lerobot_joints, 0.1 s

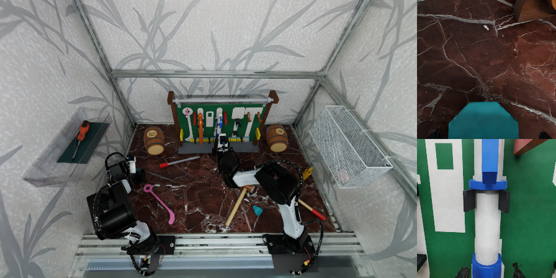R joints 44 122 63 71 40 -8, 458 -6 199, 99 7 14, 7 -100 1, 34. L joints 32 88 34 6 17 19, 332 446 41, 69 7 -72, 9 -100 0, 71. Camera -116 67 883, 64 -1 -77, -1 -100 1
{"right_j1.pos": 43.8, "right_j2.pos": 122.3, "right_j3.pos": 63.1, "right_j4.pos": 70.8, "right_j5.pos": 40.5, "right_j6.pos": -7.9, "right_grip.pos": 37, "left_j1.pos": 32.1, "left_j2.pos": 88.0, "left_j3.pos": 34.0, "left_j4.pos": 5.9, "left_j5.pos": 17.4, "left_j6.pos": 19.3, "left_grip.pos": 77}

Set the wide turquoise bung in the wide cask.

{"right_j1.pos": 43.8, "right_j2.pos": 122.3, "right_j3.pos": 63.1, "right_j4.pos": 70.8, "right_j5.pos": 40.5, "right_j6.pos": -7.9, "right_grip.pos": 37, "left_j1.pos": 31.7, "left_j2.pos": 90.6, "left_j3.pos": 34.0, "left_j4.pos": 9.6, "left_j5.pos": 17.1, "left_j6.pos": 17.9, "left_grip.pos": 69}
